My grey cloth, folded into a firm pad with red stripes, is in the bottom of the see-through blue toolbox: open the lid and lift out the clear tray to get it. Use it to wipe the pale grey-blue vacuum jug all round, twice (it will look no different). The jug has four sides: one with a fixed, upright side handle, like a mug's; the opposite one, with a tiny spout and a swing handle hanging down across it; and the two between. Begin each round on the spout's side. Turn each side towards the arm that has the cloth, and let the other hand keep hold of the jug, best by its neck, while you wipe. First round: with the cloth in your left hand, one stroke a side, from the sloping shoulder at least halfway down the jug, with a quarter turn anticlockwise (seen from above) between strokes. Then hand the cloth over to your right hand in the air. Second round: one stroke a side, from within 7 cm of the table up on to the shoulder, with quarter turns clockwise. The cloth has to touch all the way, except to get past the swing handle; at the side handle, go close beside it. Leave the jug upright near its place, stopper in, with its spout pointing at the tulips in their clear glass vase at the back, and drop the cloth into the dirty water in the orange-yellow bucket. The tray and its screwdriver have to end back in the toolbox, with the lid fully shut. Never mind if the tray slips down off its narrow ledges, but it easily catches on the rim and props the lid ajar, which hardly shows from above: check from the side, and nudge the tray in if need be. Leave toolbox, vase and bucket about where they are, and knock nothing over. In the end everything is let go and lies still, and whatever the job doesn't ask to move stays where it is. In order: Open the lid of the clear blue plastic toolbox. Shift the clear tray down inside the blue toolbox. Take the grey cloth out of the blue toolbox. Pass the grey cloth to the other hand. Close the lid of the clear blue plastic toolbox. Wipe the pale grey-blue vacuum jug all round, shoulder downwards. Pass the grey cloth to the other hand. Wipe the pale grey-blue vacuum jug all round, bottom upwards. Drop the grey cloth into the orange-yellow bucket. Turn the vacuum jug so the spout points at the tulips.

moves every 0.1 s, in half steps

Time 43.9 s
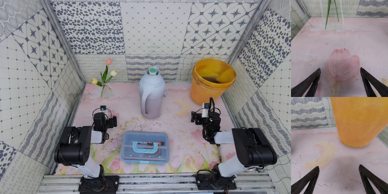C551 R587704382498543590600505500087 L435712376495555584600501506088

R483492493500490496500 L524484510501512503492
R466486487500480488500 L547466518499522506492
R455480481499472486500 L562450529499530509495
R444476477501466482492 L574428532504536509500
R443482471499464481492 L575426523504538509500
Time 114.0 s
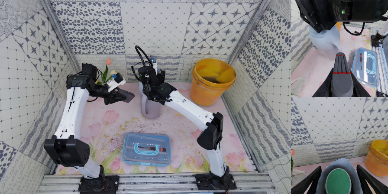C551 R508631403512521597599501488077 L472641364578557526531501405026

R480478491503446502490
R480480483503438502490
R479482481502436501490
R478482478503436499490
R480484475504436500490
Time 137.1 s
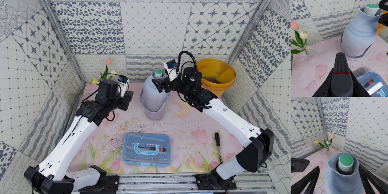C551 R514628387437520575576499565085 L475642364533557575592500460026

R549404508522576522500 L501492505
R552408507521578524500 L502496504
R554412511519580523500
R554418518518580524500
R554424522516580523500
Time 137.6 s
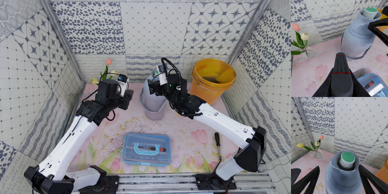C551 R511629385466520592593492536085 L475641365533556576592500460026

R555428520515580522500
R552428518516578523500
R547432515515574525500
R543434518514566527500
R539436516514558527500
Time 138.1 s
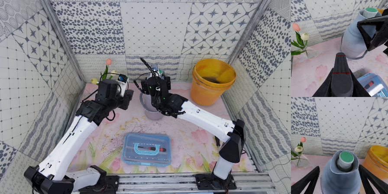C551 R510630387501519598599487501085 L475641365533556576592500460026

R538438515514548527500
R538440510514536527500
R535442511516532528500
R531442514516532528500
R529442517516536528500
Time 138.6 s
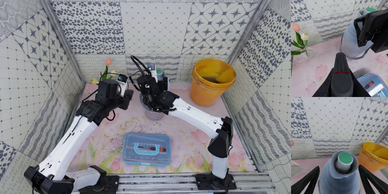C551 R510630389518519597598487484085 L475641365533556576592500460026

R527444518516534528500
R528448512516526528500
R529450505514518527500
R528450504514512527500
R528450507514512527500
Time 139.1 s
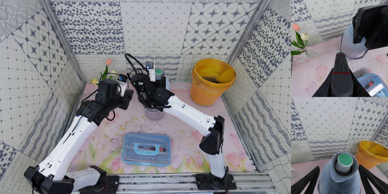C551 R510629390526518595596488476085 L475641365533556576592500460026

R528448507517510526500
R527448509517510526500
R527450509516510523500
R526456503512508519500
R522460501510508515500
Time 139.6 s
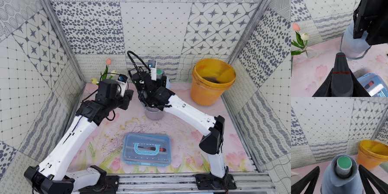C551 R511627391527516595596497474085 L475641365533556576592500460026

R517468498508504509500
R512478495504502505500
R507492495
R505498496
R502502497
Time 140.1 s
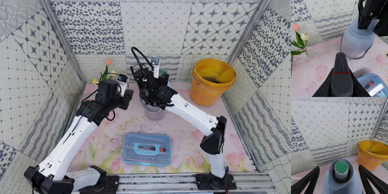C551 R512622391528514595596503472085 L475641365533556576592500460026

R501506498
R500506500
R500508500
R500506500
R500506500
hold
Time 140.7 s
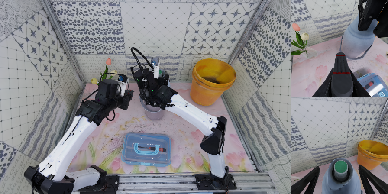C551 R512623391528515595596501472085 L475641365533556576592500460026

hold
hold
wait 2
R504520500494500503500
R509542501487500506500
R508546509489500507500
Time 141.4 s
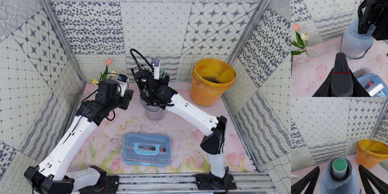C551 R514626391528518594596499471085 L475641365533556576592500460026

R503542518492498507500
R502530529497498505500
R501522531
R500510532
R497504529
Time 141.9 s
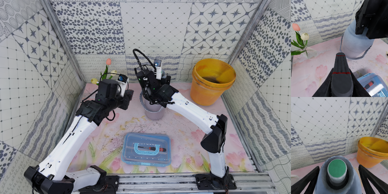C551 R516630395528521594596500472085 L475641365533556576592500460026

R498506527
R498506524
R499508525500502500500
R501510526
R501510526
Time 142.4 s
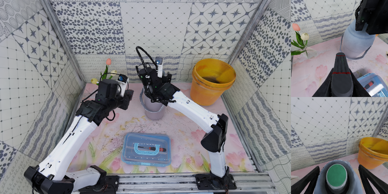C551 R517629397526521594596501473085 L475641365533556576592500460026

R499512525
R497514521
R496516519
R496518519
R496518519
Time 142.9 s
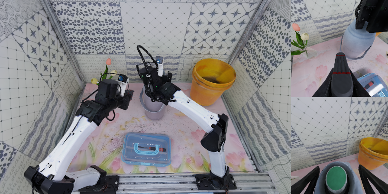C551 R517629398526521594596501473085 L475641365533556576592500460026

R496518519
R495516513
R494512506
R495504501
R497496498
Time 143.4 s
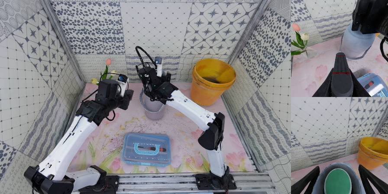C551 R517632401528522593596499471085 L475641365533556576592500460026

R498494496
R497496498
hold
hold
hold
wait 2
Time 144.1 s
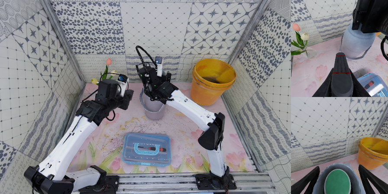C551 R517631400529521593596500471085 L475641365533556576592500460026

R500498500501500503478
R500500500501500503478
R501500498500500500485
R501500498500500500485
R501500498500500500485
R490490501502488501490
R480478502502476504490
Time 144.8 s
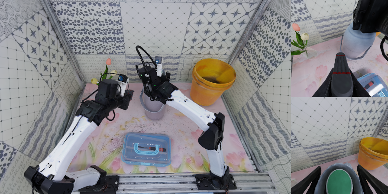C551 R517631401528521594596500472079 L475641365533556576592500460026

R475476499504460505490
R469476494504446505490
R469478486502438504490
R465478484503436502490
R464480482503434502490
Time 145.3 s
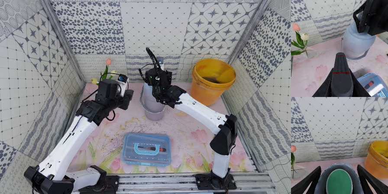C551 R515631400503521598600500497079 L475641365533556576592500460026

R466482478503434502490
R467482476503434502490
R465484473502434501490
R463484472503432502490
R464484470503432502490
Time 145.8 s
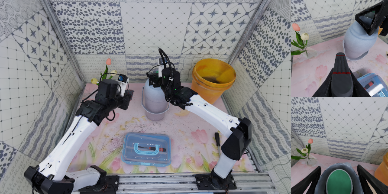C551 R513631399473523594596500528079 L475641365533556576592500460026

R464484467503430502490
R462486466503430502490
R462486462503430502490
R462486457503430502490
R464488454503430502490
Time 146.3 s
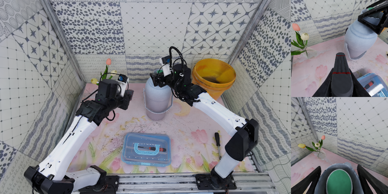C551 R513631399446523581583500555079 L475641365533556576592500460026

R465490452503428502490
R466490448503428502490
R468490447502428501490
R470490452502430501490
R475490460502434501490
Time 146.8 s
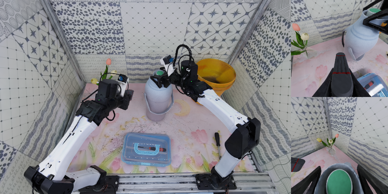C551 R511631396423523559561500580079 L475641365533556576592500460026

R480492467502438504490
R481494468502442504490
R482496471502448504490
R483498474502456504490
R481498473501466503490
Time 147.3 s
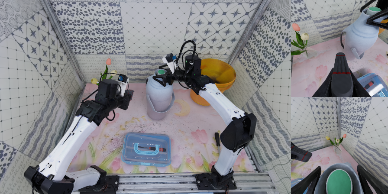C551 R512631396411523540542501591079 L475641365533556576592500460026

R482498471501474503490
R482498471501480503490
R484496472501482503490
R484498472501482503490
R485498475501484503490
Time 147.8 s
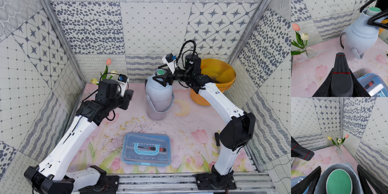C551 R511631395409522536537500593079 L475641365533556576592500460026

R487498479499486502490
R488498484499490502490
R493500489497494501490
R493500492
R494500494
